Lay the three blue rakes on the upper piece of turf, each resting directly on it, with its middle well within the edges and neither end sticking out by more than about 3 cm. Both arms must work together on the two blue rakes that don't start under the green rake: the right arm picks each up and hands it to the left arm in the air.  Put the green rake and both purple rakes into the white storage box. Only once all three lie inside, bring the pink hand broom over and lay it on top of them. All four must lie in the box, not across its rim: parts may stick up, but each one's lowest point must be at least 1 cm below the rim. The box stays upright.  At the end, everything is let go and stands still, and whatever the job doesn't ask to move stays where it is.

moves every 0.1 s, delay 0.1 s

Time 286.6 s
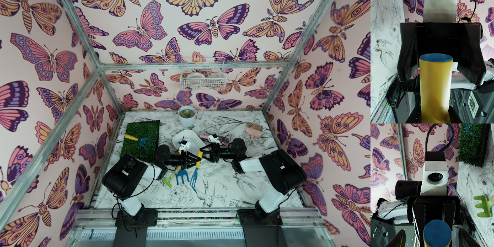C551 R517680348400501503501600500053 L518681337600501498501400502022

R500503501 L499496500
R500504500 L499496500
R503503499 L493496501
R506502498 L487496503
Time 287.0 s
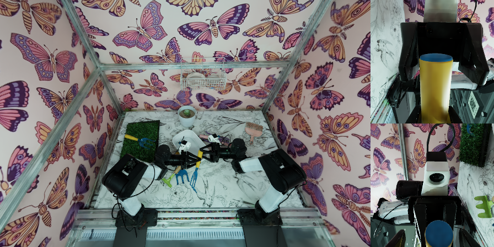C551 R517680348400500503500600500053 L518681337600501498502400502022

R513502499502500497500 L474497506499496502490
R518501499505500496500 L461499509496492506490
R516499499506500497500 L468503503495494506490
R513502504509499495500 L468513501490493510490
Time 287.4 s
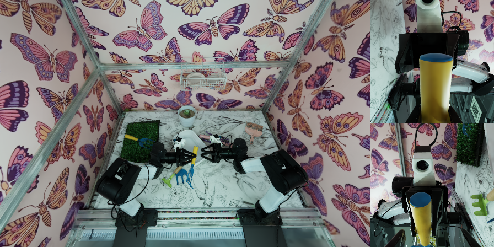C551 R520681348400502504502600500053 L511677341600502505502400499022

R509507510512498492500 L467524502485490513490
R509508517515498490500 L459527505481486516490
R508504521518498489500 L456527506481484518490
R508505519518497488500 L458531506479484519490
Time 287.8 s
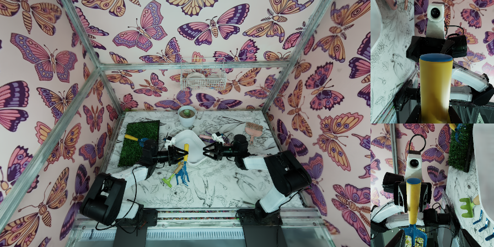C551 R522684353401509505509599510053 L500677344598512517511401506022

R509508516517497487500 L458530508479484519490
R509510515516497486500 L458528508480484519490
R510512515515497486500 L457527506480484520490
R510514516515497485500 L457526504481485520490
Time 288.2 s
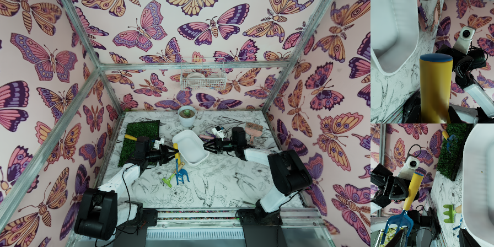C551 R524684359402519505520594528053 L487682349589532532526406523022

R511517517514497484500 L456524503481485519490
R511518516513496484500 L456524502481485519490
R511517515512496484500 L456523502481485519490
R511516515512495484500 L457524503480486519490
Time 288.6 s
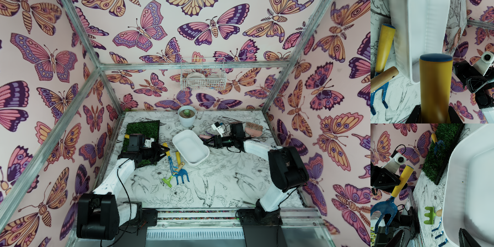C551 R525687366405531506531585543053 L474685353575552540537416540022

R512516514512495484500 L456526503479486519490
R512515514512495483500 L455526502479486520490
R513514514511494483500 L455525501479486520490
R512513514511494483500 L455523501479486520490
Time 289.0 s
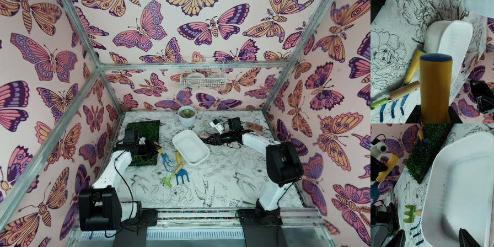C551 R527690372410543507540573555053 L462688357557571542545431556022

R513513514511493484500 L454523501479486519490
R513514512510493484500 L453523500478486519490
R513514513510492484500 L452523499478486520490
R513513513509491483500 L453523498478486520490
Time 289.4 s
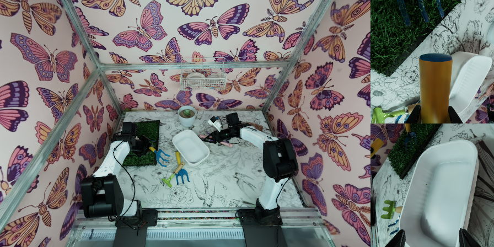C551 R528693378417555509546559566053 L449692362536586537549449571022

R513513513509491483500 L452522497478486520490
R513513511508491483500 L451522496477486519490
R513513509508490484500 L451522496476485519490
R513514509507489484500 L451523495476486519490
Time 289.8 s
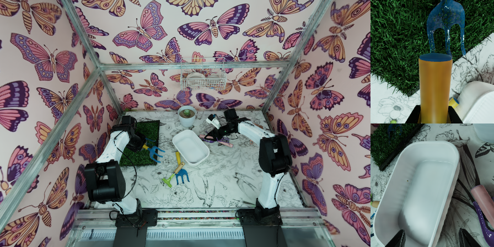C551 R531696384425566511549543576053 L436695367515595527548470582022

R512513510507489484500 L451523493475486520490
R512513510506488484500 L451523491474486520490
R512513508506488484500 L450522490474486520490
R511514507505487484500 L452525488474487519490
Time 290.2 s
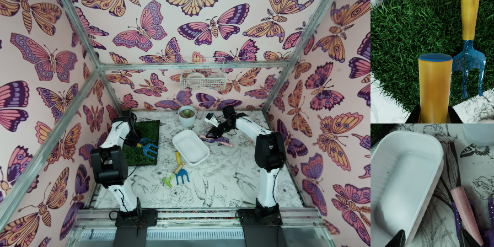C551 R533699391434574512546528584053 L423700372494599511543492590022

R510514504504487485500 L455525486474488518490
R507511499502490488500 L466521482478490514490
R507512498502489488500 L477522479481492511490
R506511499502489488500 L486522476483493508490
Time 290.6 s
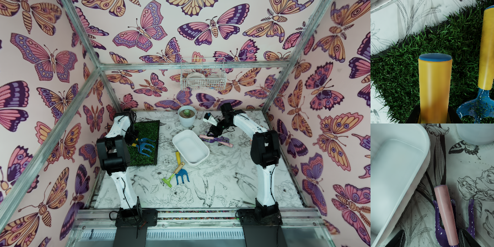C551 R535702396443581512541515590053 L412706375479598496535511593022

R505509500501490490500 L490521479485494507490
R505511499501490490500 L492521481487495505490
R506512497500490490500 L494519482489496504490
R505511498500490490500 L495517483490496503490
